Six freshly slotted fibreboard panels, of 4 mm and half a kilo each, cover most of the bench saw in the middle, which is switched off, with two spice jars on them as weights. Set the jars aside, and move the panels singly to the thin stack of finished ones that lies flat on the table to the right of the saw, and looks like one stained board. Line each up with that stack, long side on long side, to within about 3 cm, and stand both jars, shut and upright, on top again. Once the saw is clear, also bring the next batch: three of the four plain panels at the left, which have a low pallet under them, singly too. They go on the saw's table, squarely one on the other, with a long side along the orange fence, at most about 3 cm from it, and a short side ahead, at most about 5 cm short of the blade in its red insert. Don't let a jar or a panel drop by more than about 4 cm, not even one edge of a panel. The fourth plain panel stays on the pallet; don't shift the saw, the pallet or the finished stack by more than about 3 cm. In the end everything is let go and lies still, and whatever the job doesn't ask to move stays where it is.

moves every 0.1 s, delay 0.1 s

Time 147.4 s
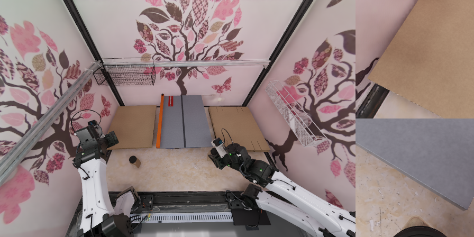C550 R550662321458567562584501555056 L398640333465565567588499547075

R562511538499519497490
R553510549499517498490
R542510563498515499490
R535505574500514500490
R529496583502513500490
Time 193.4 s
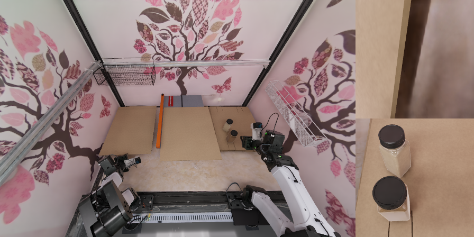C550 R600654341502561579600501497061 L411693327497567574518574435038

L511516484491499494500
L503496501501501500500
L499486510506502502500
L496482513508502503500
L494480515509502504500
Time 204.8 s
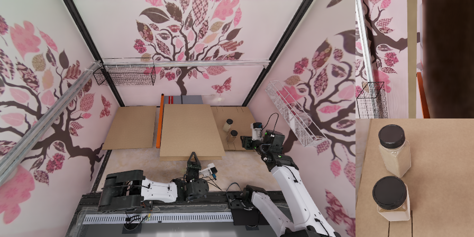C550 R600654341502561579600501497061 L518652316512506599496600495004

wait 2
L501502497
L501504495500500501497
L501511494498500502497
L500518495497500504497
L500522496495501505497
L501523496495501506497
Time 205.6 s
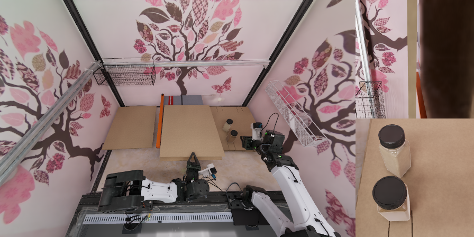C550 R600654341502561579600501497061 L518654316511507599496600493004

L502517496495502506519
L503514497495503509519
L499515497492502511517
L497514497489500509500
L496511496487500507500
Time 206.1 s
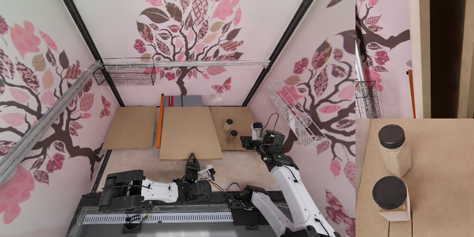C550 R600654341502561579600501497061 L517657316509513599493599488025

L493510495485499506500
L489511495482498507507
L486511495480496508507
L483512494475495510510
L480516492470493512507
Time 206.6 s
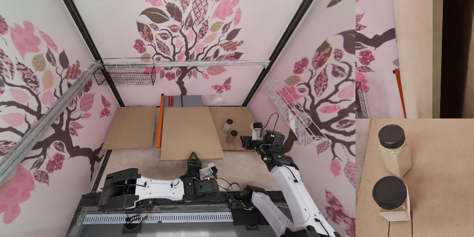C550 R600654341502561579600501497061 L518656316507526596496597474033

L480520490463493514512
L480523487457493515509
L480525485454495514511
L481525483452498513507
L481523484453498511509
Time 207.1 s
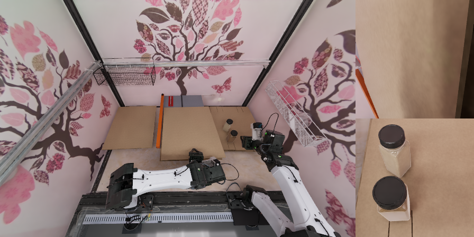C550 R600654341502561579600501497061 L519655317501561580499580439051

L483521484455498509506
L483519479466497510500
L482518471477497510500
L479517464483498512500
L479515463487498513500
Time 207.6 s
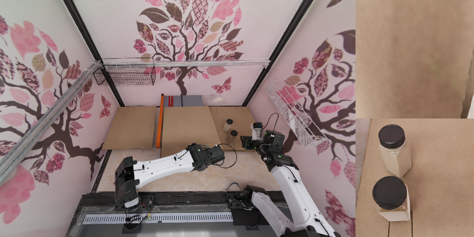C550 R600654341502561579600501497061 L518657317499583555502555417058

L481499473495498512500
L483483483502499510500
L485469490509499508500
L485462493513498508500
L489462490512499505500
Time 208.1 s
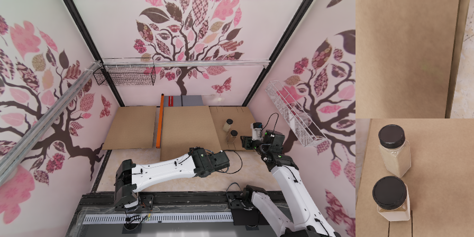C550 R600654341502561579600501497061 L520650313500579561501561421058

L492463489510500503500
L489479490504500505500
L484492491500499507500
L481502492497498509500
L481506491496499510500
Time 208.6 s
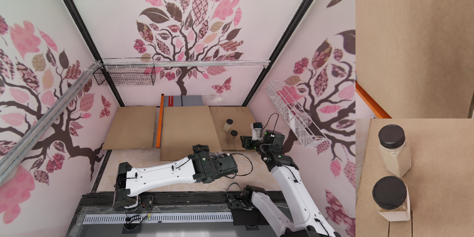C550 R600654341502561579600501497061 L523638313505569572504572430058

L482506491495499509500
L482506490495499509500
L484506491495499508500
L486505492496500507500
L489505493496500506500
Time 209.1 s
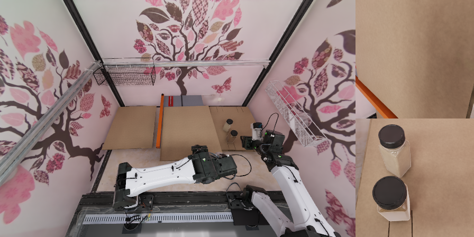C550 R600654341502561579600501497061 L521638312502570572503571430058

L491505495496500505500
L494504496497500504500
L497502498
hold
hold
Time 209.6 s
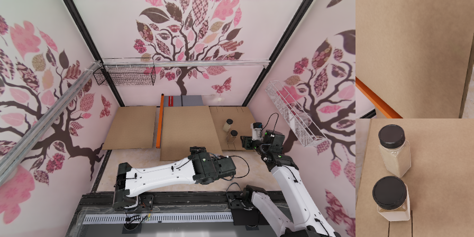C550 R600654341502561579600501497061 L518639311498572569500569428058

hold
L501501501
L501501501
L501501501
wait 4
L493502503501502499500
L486503505502504497500
L461506506503506496494
L441503509503506495494
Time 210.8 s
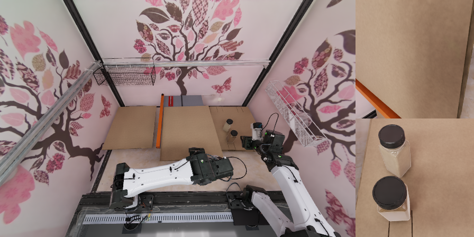C550 R600654341502561579600501497061 L515642310499572569497569428057

L426502510503507494491
L424503510503508494494
L426509509502511496492
L430512508502514498495
L437512508503515497493
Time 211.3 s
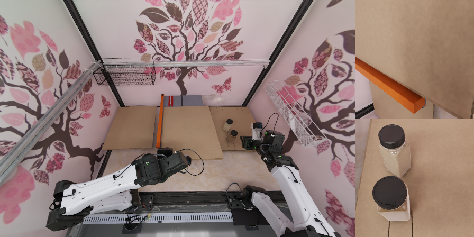C550 R600654341502561579600501497061 L480644314505571570498571429045

L443510507504516497495
L456509509505516497495
L467507511506516497500
L477509515507516498500
L480508518510516498500
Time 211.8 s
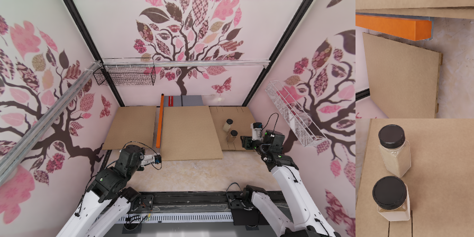C550 R600654341502561579600501497061 L449648317507568573503573432037

L474510526513513500500
L465512534516509502500
L455522542517505503500
L449529548517501505500
L449538546514499504500
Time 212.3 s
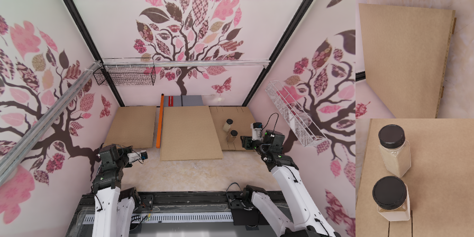C550 R600654341502561579600501497061 L428660325501565576510576436037

L449538543513498504500
L462534531509498502500
L472530519505498500500
L487511513506501501500
L495498510508502502500
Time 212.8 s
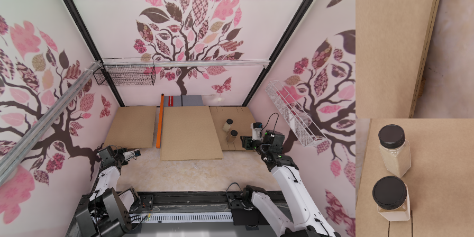C550 R600654341502561579600501497061 L411683334497569572519571433037

L500493507508503502500
L503494504506503501500
L505497502505503500500
L505498501504503500500
L504498501503502500500
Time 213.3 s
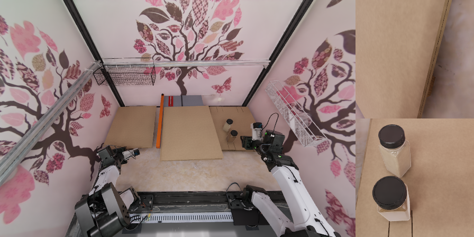C550 R600654341502561579600501497061 L410683336497566575518575436037

L502497501503502500500
L500497501
hold
hold
hold
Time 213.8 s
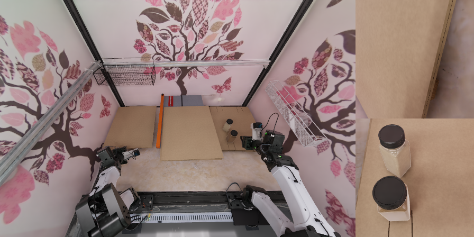C550 R600654341502561579600501497061 L411682336498563577517577438037

hold
L497504509502498502500
L493506518504497503500
L493513520503497502500
L494515519502497501500
L494512515501497501500
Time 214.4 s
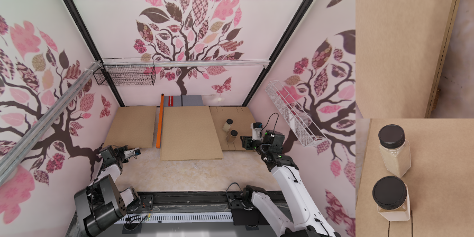C550 R600654341502561579600501497061 L411686340498562578516577439037

L496510513501497501500
L497512508499497501500
L498516505497497500500
L501524493491496497500
L504531482486495495500
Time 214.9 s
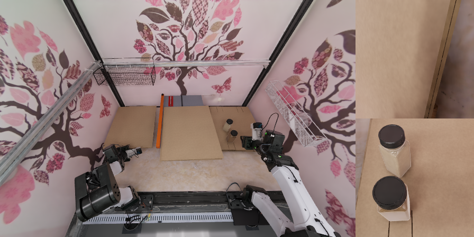C550 R600654341502561579600501497061 L411691343499563577516577438037

L507534474482495494500
L509539468479494493500
L511540466478495492500
L513545462475496491500
L515544455476496491500
L517543449477497490500
L519544441476497490500
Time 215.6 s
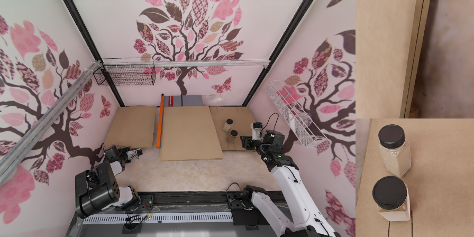C550 R600654341502561579600501497061 L411694341499567575517574435037

L521544437476497489500
L522544436476497488500
L523544436476498487500
L523543437476497487500
L523543438477496487500
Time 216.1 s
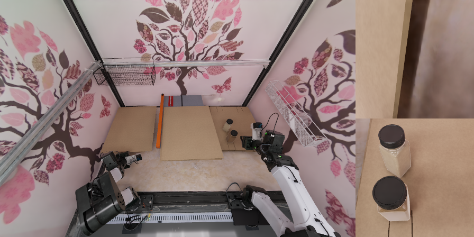C550 R600654341502561579600501497061 L411694331498567574517574435037

L521541448478496487500
L517534462482496489500
L513521478488498492500
L509510488494500495500
L505500497499501498500
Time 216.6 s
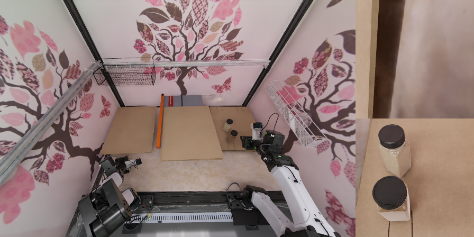C550 R600654341502561579600501497061 L412696325498569572520571433036

L501489507505502501500
L498485510507502502500
L495483513508502503500
L496487510505501502500
L497491507503501501500
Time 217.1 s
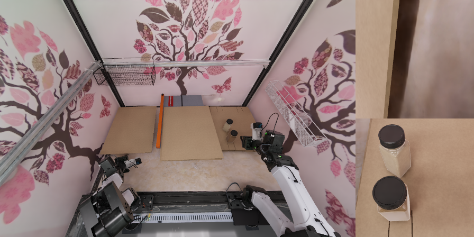C550 R600654341502561579600501497061 L412693327498565576518575436036

L497493505
L497493505
L497493505
L496494505
L497495504
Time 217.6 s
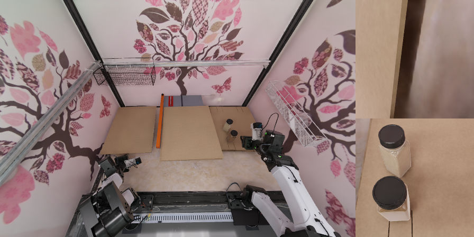C550 R600654341502561579600501497061 L412692328498564577517576437036

L498497503
hold
hold
L501502499
L501502499
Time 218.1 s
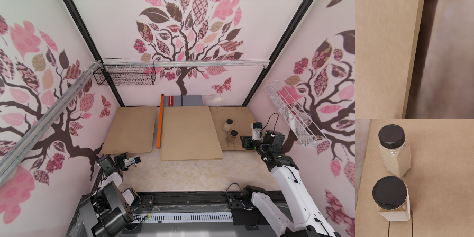C550 R600654341502561579600501497061 L411691329498563577516577438036

L501502499
L501502499
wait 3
L495494512506502501506
L490487524512504502506
L486485531515504502512
L482482534516504502509
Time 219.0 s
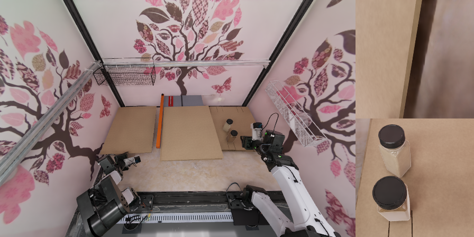C550 R600654341502561579600501497061 L411692331501562578517577438043

L484480534517505502513
L487482532517507502509
L493466521523511505492
L498450510529515509487
L499439503532513512474
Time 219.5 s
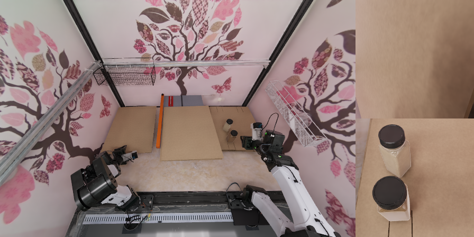C550 R600654341502561579600501497061 L406689340508549587514586451050

L502435501533512515481
L504438500531509516472
L504442500528506516481
L503463499518503511482
L503482498510501506491
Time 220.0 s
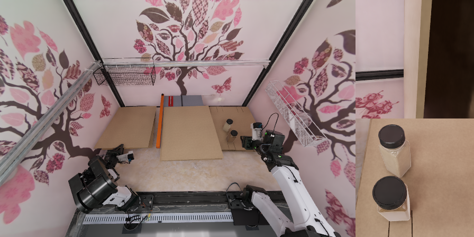C550 R600654341502561579600501497061 L405673340512521597501598479004

L502493497504500501500
L503498496502499498500
L502489497504499499500
L502480496506499499497
L502480497506499499497
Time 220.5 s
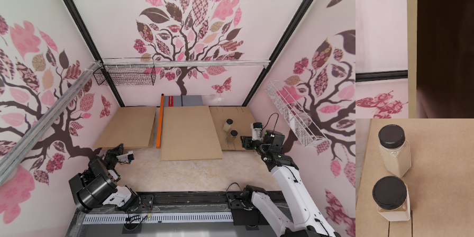C550 R600654341502561579600501497061 L406672340511520597501598480004

L501482497505499499497
L501484499505500501497
L500485499505500502497
L500486499505500502497
L500486499505500502497
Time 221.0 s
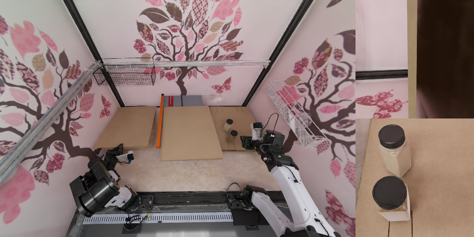C550 R600654341502561579600501497061 L406671339511519598503598480004

L500487500505500503497
L500488500505500504497
L500489501505501504497
L499490501504501505497
L499490502504501505497
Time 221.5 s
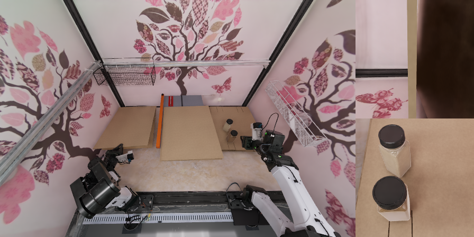C550 R600654341502561579600501497061 L406670339511518598507598481004

L499491502504501506497
L499491502504501506497
L499491502504501506497
L500493502503501505497
L500495501502501504497
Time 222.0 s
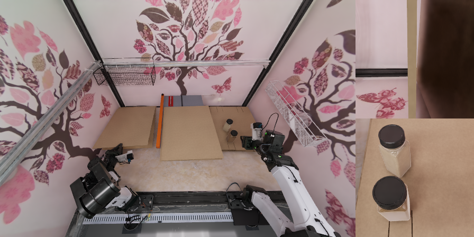C550 R600654341502561579600501497061 L406669339510516598505598483004

L500497501501501503497
hold
hold
hold
hold
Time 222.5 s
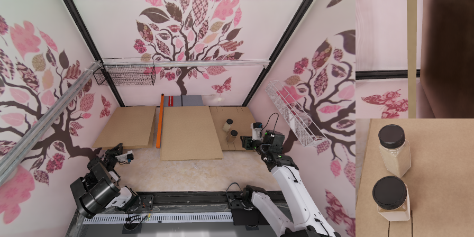C550 R600654341502561579600501497061 L406668339511515598502599485004

hold
L499489500500499496497
L500479500501498493497
L498464500504496494497
L494455501506494494497
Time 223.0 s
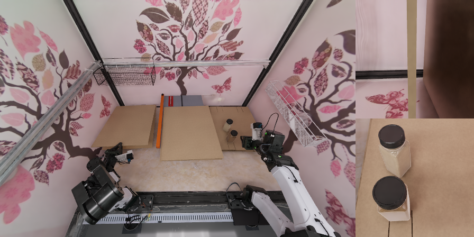C550 R600654341502561579600501497061 L407662338511512599502599488004

L495455502505491495497
L497459503504487495497
L514472504502485496497
L528484504500484497497
L539490503501484497497
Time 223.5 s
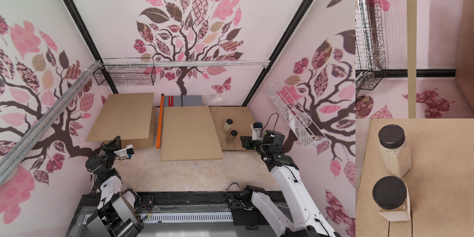C550 R600654341502561579600501497061 L414644339507501600498600500004

L541494500502483496497
L534498499502482494497
L525496500502479492497
L517496499502476491497
L514493497503474491497
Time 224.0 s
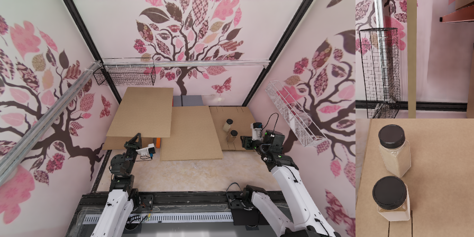C550 R600654341502561579600501497061 L445639339515496599498600504004

L518494493502475491497
L524493490502476491497
L534491484503478492497
L542488480503479492497
L549483477505480493497
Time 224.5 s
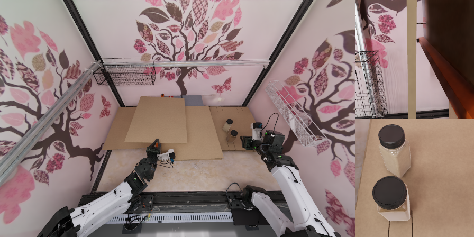C550 R600654341502561579600501497061 L471649334513507599491599494004

L553484476504481494497
L552490475504482496497
L551497474502482500497
L548503475502483502497
L546507477501484504497
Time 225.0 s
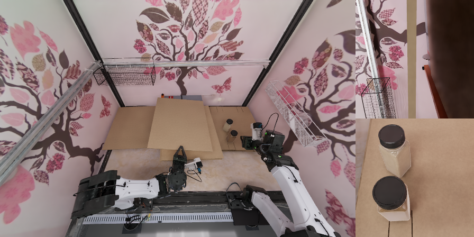C550 R600654341502561579600501497061 L505647322514505599491599497004

L530512484499490500497
L515516491497495496497
L495517497498494499497
L488516502499492503497
L486514502500491507497
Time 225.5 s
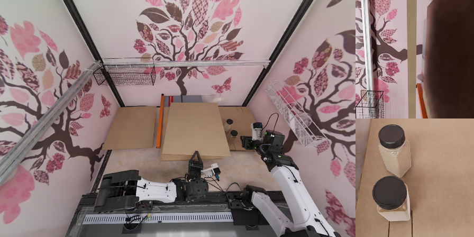C550 R600654341502561579600501497061 L522647316519506598503600494004

L485514502501490509497
L485514503501490510497
L484514503501490510497
L484512502501490509497
L484508502501490508497
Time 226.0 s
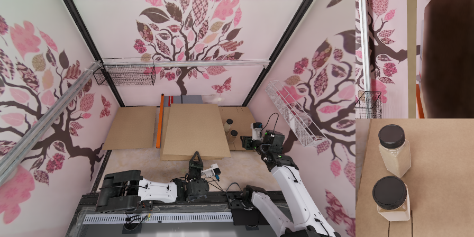C550 R600654341502561579600501497061 L523649316519506598502600493004

L484505502501491506497
L487502502502492504497
L490500501502494502497
L493499501501496501497
L495499501
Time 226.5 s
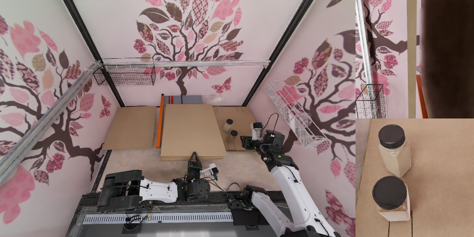C550 R600654341502561579600501497061 L519651316513506599498600494004

L498499500
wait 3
L500502498
L500504496500501501497
L500511496498501503497
L498518496497501504497
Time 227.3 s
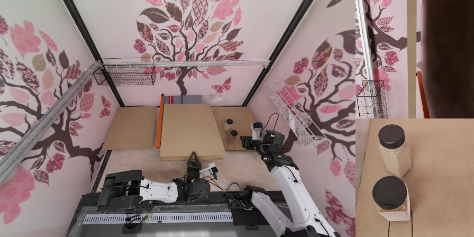C550 R600654341502561579600501497061 L519651316511506599498600494004

L498523497495501506497
L500524497495502506497
L502518497495503505519
L503515498495504507519
L500516498492503509517
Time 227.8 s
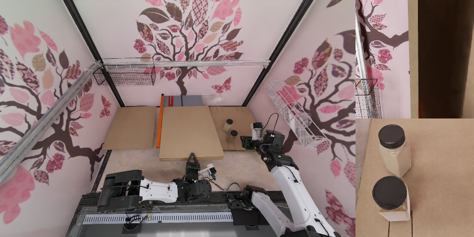C550 R600654341502561579600501497061 L517655316509510599496599491022

L497516497489502508500
L496513497486501507500
L494513496484500506500
L491515496481499507507
L487517496478498508507
